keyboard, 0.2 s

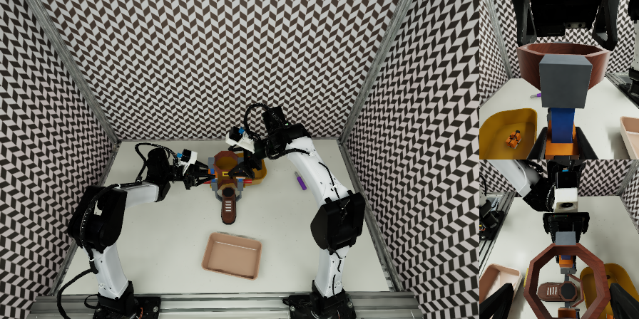R -30 598 483, -87 50 0, -1 0 100, 93. L -104 677 492, 100 0 -1, -1 2 -100, 25. Camera 892, -1 77 63, 100 1 0

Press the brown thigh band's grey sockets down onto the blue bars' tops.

R> d14 r20 w8 i2 j2 L> x25
